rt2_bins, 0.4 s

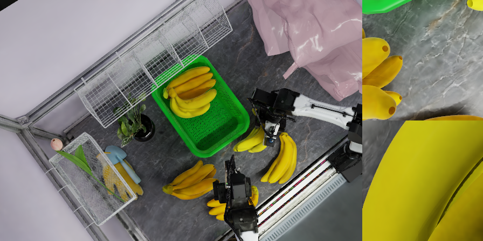R 286 -71 97, -20 31 -93, 77 63 5, 63. L 222 176 194, 37 -21 -91, -51 -86 -1, 83. Camera 336 292 1587, 12 -9 -99, -62 -78 0

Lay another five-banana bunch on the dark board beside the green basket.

0 131 127 115 126 127 131 189 128 128 128 128 128 128 19
